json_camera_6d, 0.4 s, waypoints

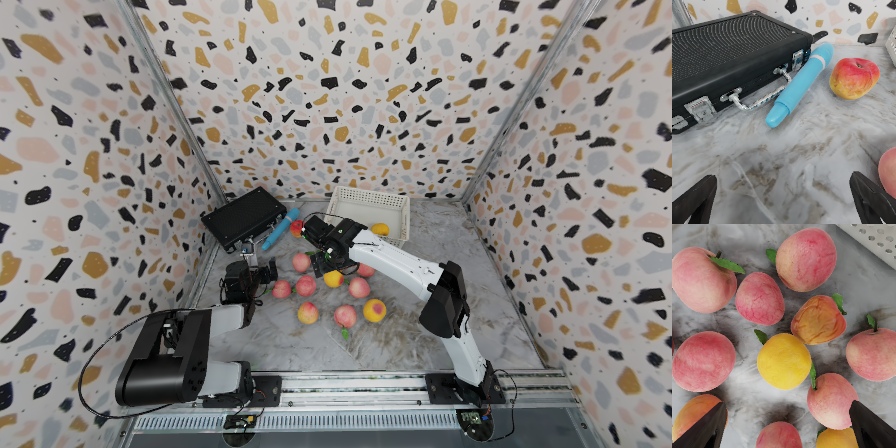R -8 132 741, -6 39 92, 94 -28 18, 88. L -267 130 810, -4 -43 90, 100 -6 1, 94. Camera 790, 2 -64 -77
{"right": {"position": [-0.008, 0.132, 0.741], "rotation": [-0.324, -0.877, 0.354, 0.944, -0.277, 0.178], "gripper": 0.088}, "left": {"position": [-0.267, 0.130, 0.810], "rotation": [-0.052, -0.901, -0.430, 0.998, -0.064, 0.012], "gripper": 0.094}}

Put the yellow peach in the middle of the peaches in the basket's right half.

{"right": {"position": [-0.013, 0.146, 0.752], "rotation": [-0.319, -0.880, 0.351, 0.947, -0.285, 0.148], "gripper": 0.089}, "left": {"position": [-0.267, 0.130, 0.810], "rotation": [-0.052, -0.901, -0.431, 0.998, -0.064, 0.012], "gripper": 0.094}}
